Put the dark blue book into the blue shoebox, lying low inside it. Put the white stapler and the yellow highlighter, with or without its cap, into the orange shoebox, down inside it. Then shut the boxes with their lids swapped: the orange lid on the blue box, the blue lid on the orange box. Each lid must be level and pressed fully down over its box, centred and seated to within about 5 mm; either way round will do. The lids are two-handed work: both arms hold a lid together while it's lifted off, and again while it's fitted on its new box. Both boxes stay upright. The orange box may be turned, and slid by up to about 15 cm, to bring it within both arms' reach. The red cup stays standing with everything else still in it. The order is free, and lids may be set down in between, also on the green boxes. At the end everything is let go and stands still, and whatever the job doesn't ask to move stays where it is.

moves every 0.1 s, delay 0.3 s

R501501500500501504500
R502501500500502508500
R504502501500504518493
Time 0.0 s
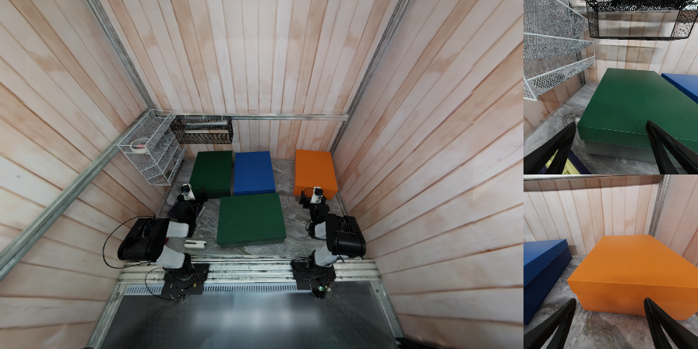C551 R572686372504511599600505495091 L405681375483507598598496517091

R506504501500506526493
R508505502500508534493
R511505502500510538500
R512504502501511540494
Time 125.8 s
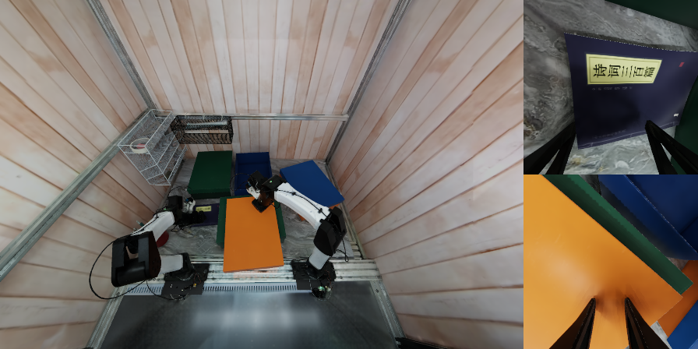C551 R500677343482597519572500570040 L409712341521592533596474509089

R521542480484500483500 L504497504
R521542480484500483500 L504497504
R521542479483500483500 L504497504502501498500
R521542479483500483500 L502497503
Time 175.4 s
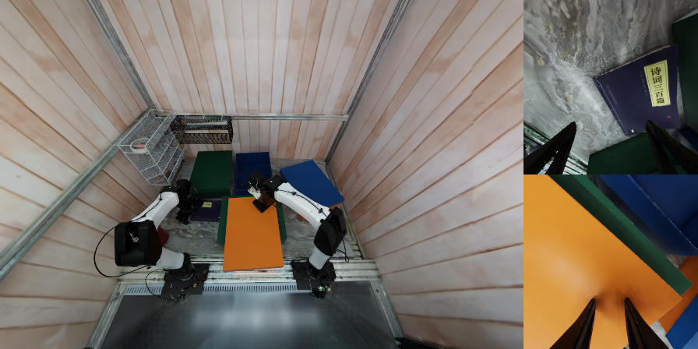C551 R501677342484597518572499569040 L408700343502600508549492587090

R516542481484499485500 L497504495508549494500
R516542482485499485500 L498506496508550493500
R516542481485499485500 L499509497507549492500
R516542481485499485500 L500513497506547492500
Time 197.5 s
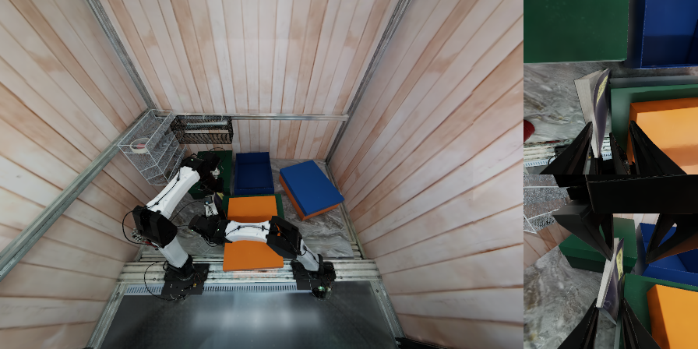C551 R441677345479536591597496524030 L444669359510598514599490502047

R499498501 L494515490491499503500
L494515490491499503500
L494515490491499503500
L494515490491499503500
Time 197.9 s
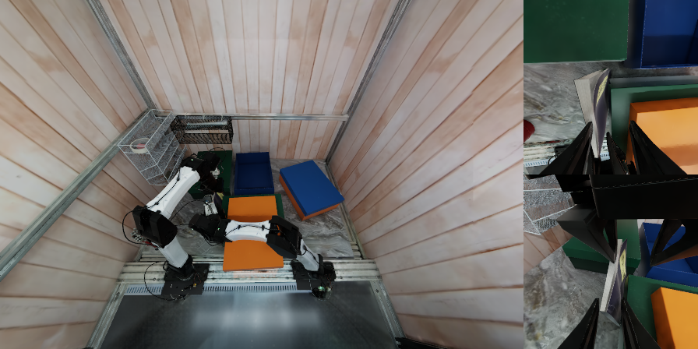C551 R440676346477537590597498526030 L444669359510598514599490502047

L494515490491499503500
L495511491492499503500
L495508492493499502500
L497501495496499502500
L497494497498500501500
L495492498499500501500
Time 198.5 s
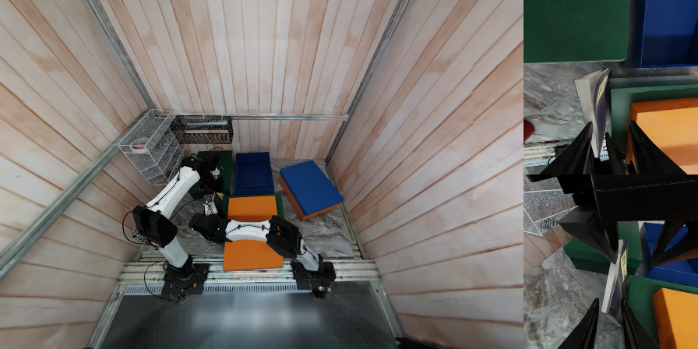C551 R439676346476537590597499526030 L444669359510599514599489502047

L491490500500499501500
L483494499499498500508
L477497498498498499508
L474499497497498499500
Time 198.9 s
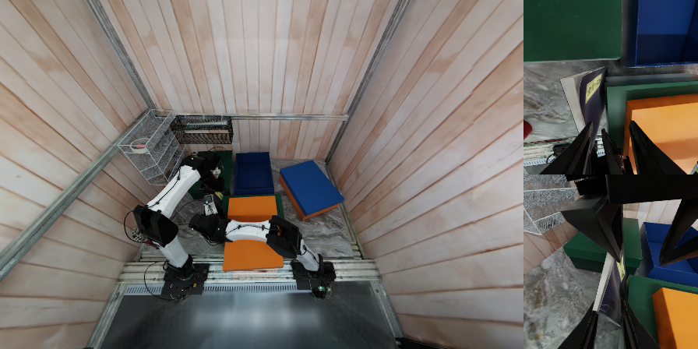C551 R439677346476537590597499526030 L446667359513598513599487501047

R500498500 L473500496497498499500
L478500494
L480500492498500500500
L480500491498500500500
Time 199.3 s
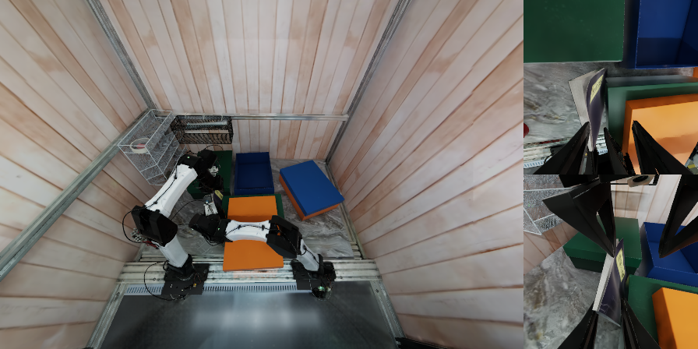C551 R439677346476537590597499526030 L443667360517598512598482504054

L478499491498499500500
L478497493498499500500
L481497492
L485497492
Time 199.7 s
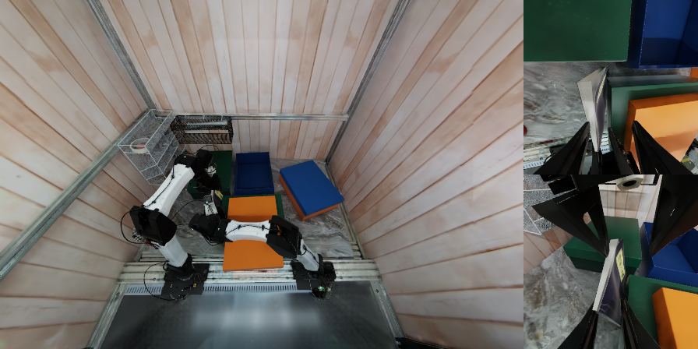C551 R439677346476537590597499526030 L441667360520597511598479505054

L487497492
L487498492500501503500
L487498493500500503500
L487498492499500503500
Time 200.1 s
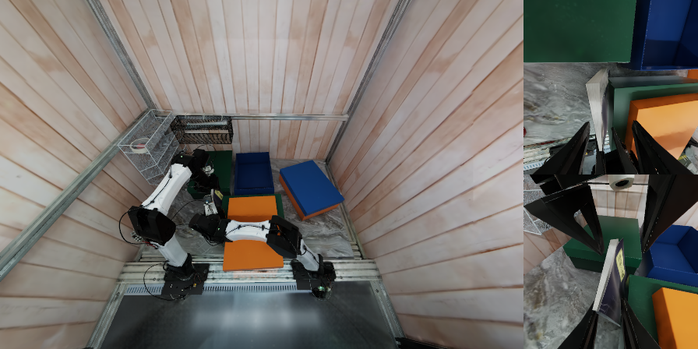C551 R439677346476537590597499526030 L439667361523597510597477506054

L488498493500500503500
L491499495500500503500
R500498500 L494500497
L497501500
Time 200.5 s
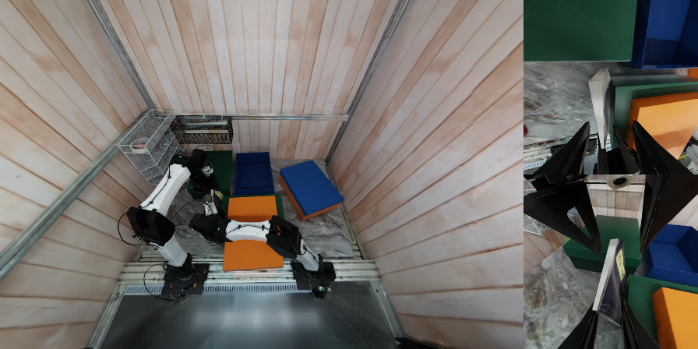C551 R440677346476537590597498526030 L438667360522597510597477506054

R500498500 L498502501
R500498500 L499501501
hold
hold
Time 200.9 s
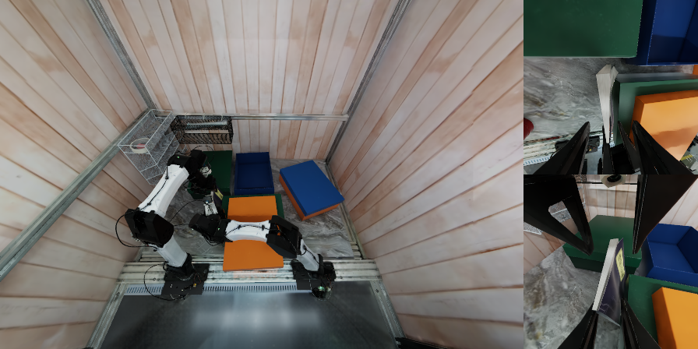C551 R440677346476537590597498526030 L436666358520597510598479505054

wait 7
L501504501499500500500
L502508501498500500500
L503515502497500500500
L504519503496500499500
L505520504496500499500
L505515505
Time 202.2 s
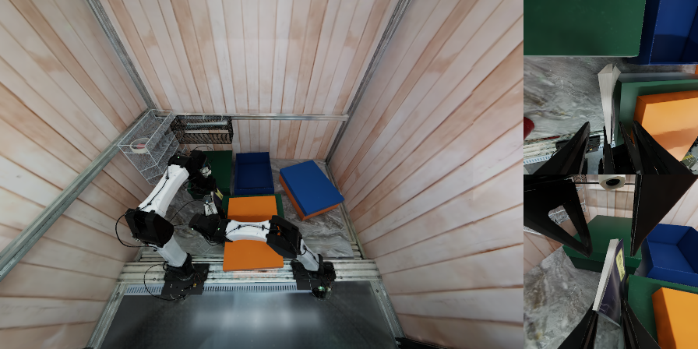C551 R440677346476537590597498526030 L435668358519598508598480506054

L505513505
L506512504
L506513503
L507513503
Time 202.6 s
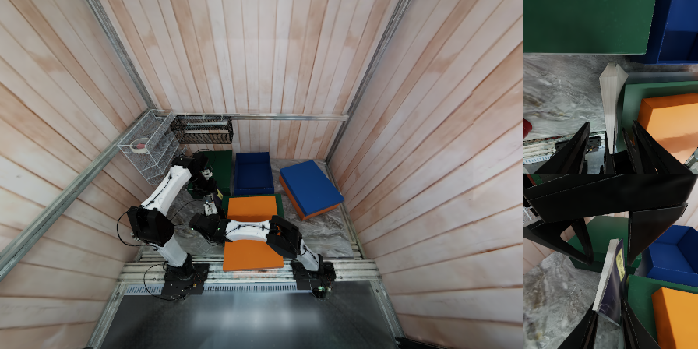C551 R440677346477537590597498526030 L435672358519598506598481506054

L507510504
L507508504
L507508504
L507507502
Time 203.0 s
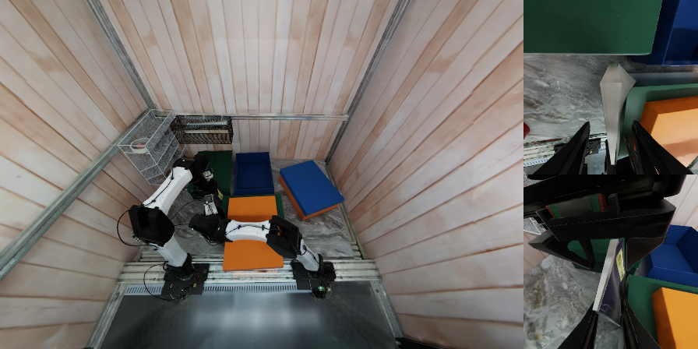C551 R440676346477537590597498526030 L435675358519598505598481506054

L506505502
L506503502498499499460
L506502502498499499460
L505502501498499499465
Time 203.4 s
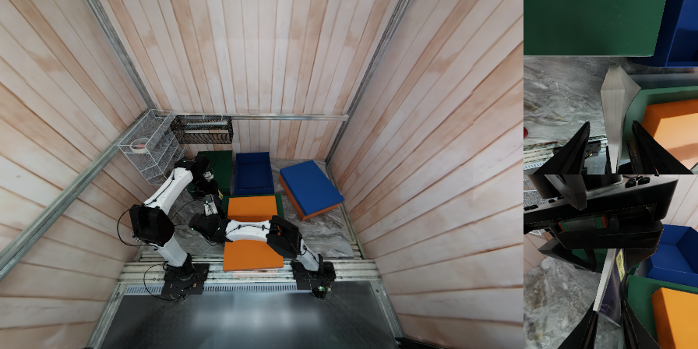C551 R440676346477537590597498526030 L436677359519598506598481506054

L505502502499499499485
L503502502499500500488
L502502502499500500488
L502503501499500500489
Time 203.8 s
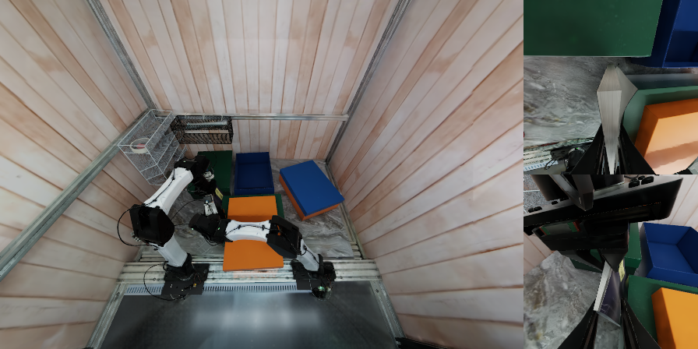C551 R440676346476537590597498526030 L436676359521598506598479507013

L501503500
L501503500
L501503500
L501503500
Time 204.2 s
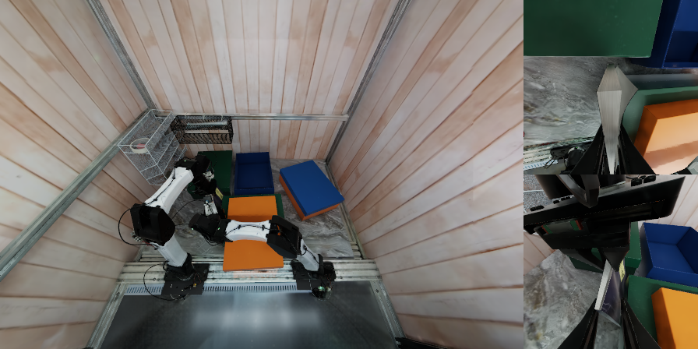C551 R440676346476537590597498526030 L437676359520598505598479507013

L501503500
L501503500
L501503500
L501503500
R501498496 L501503500
R502495491 L501503500
R511489484499501500509 L501503500
R520484477499501500509 L501503500
R530483475497501501516 L501503500
R539488477496502501511 L501503500
R541495483495503500506 L501503500
R544503487494504500511 L500503500
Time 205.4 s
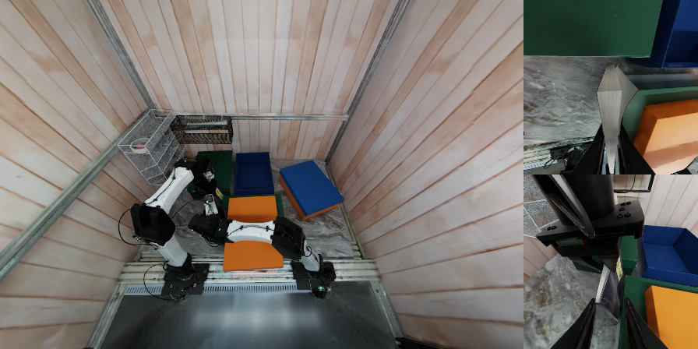C551 R443669341475536590597502526044 L437676359520598505598479507013

R545508487493504500511 L500503500
R547510487492504500506 L501503500
R532511489493503499500 L500503500
R532513490492502500511 L500500500
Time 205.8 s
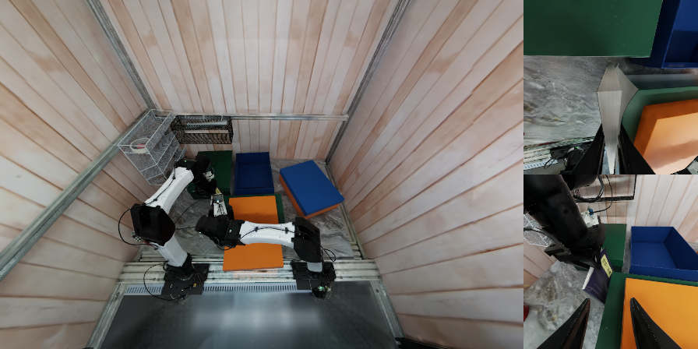C551 R455662338476538590597508523057 L437676359520598505598479507013

R535518489491502500511 L499496500
R544521487489502500506 L498493500501500500490
R533517490491502500500 L498493499
R533515491491502502511 L496485496504500501490
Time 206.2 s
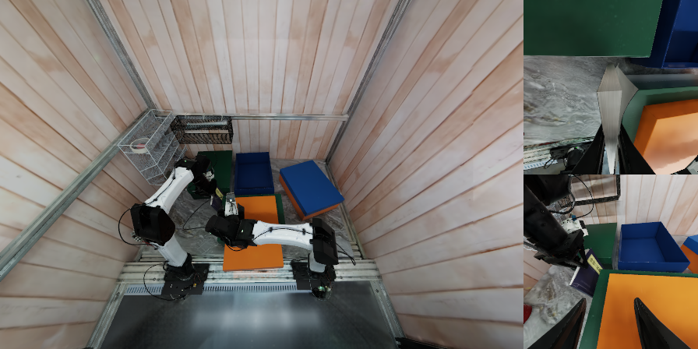C551 R468660335478541589597514517070 L437676359520598505598479507013

R535519490490502501511 L494476494506500502490
R543522489488503501506 L492468491508499503490
R533519492490502500500 L493467492509499502490
R534518492490503500510 L492459486513499503490
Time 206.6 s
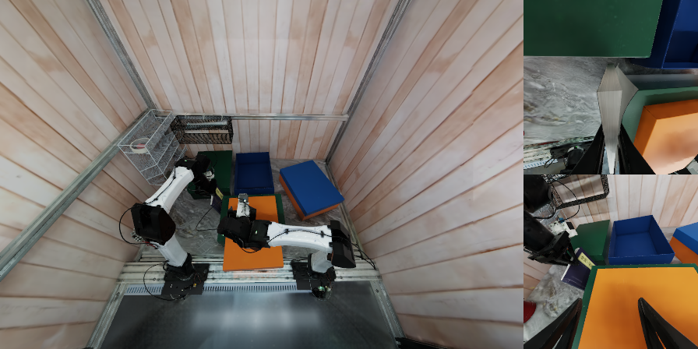C551 R479658331478545587597521514081 L437676359520598505598480507013

R536521491489503499510 L491454481515499505490
R543523489487503499505 L490451477517499506490
R534520491489502499500 L491460480514499505490
R534521488489502500500 L491464478514499506490
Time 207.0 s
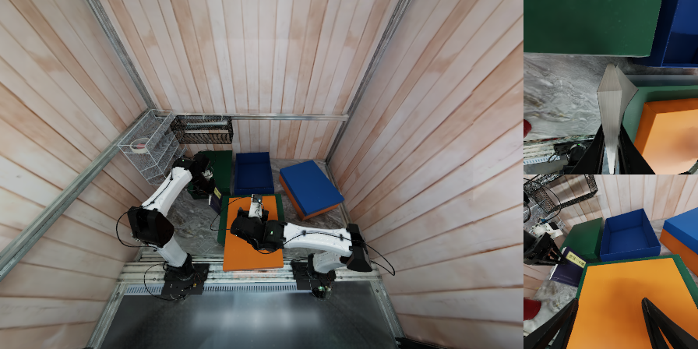C551 R489657329477548585595528510088 L435672358516598509598484508013

R535526485488503499500 L492466477514500508490
R539529483487503499500 L493464474515500509490
R530525486489502498500 L492468478513500507490
R523526486490502497500 L491470480513499507490
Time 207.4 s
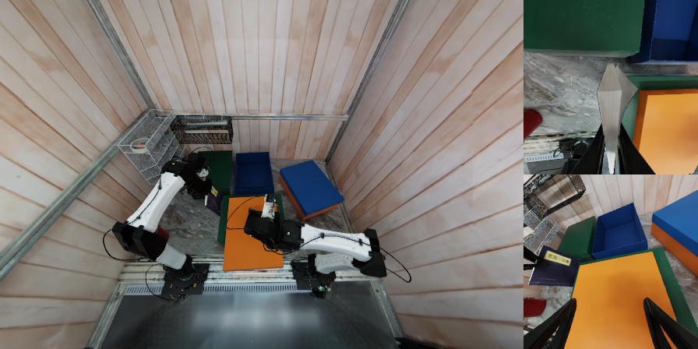C551 R502657326476553582593536504090 L434661351510597522599489505013

R517530486490502495500 L492473482512499507490
R515532486491501495500 L494474483513500507490
R514530486492501495500 L493473484513500505490
R512526487493500496500 L490474487512499504490
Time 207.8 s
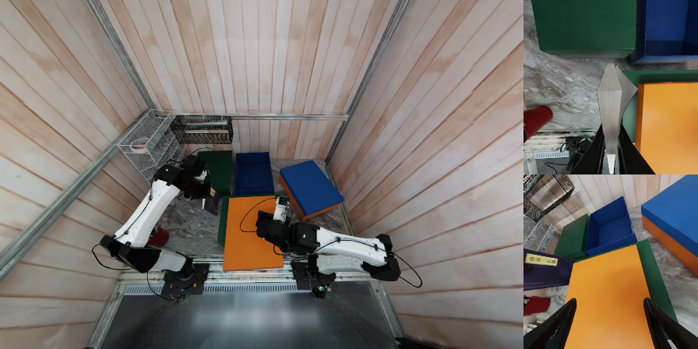C551 R509657323476556580591542498090 L435655346504595530600495502013

R508523489494500495500 L490478491510498503490
R505524491494500494500 L491480493510498503490
R503524492495499494500 L492479493510499503490
R502525493495499493500 L493477493511499502490
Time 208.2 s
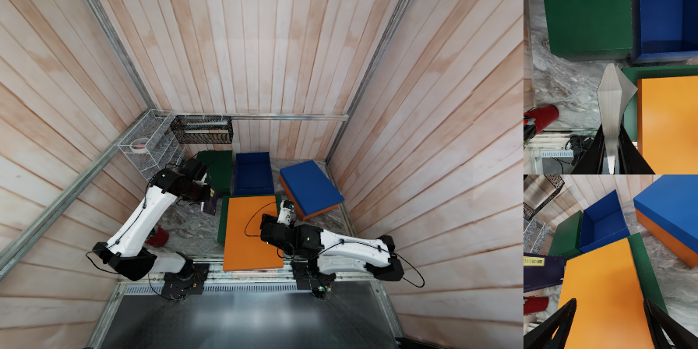C551 R513661321477558578590543495090 L435651341500593536600500500013

R502525492495498493500 L492475492511499502490
R501523492496498494500 L491475493511499501490
R501522493496498494500 L491477495510499500490
R501519494496499494500 L490480497509498500490
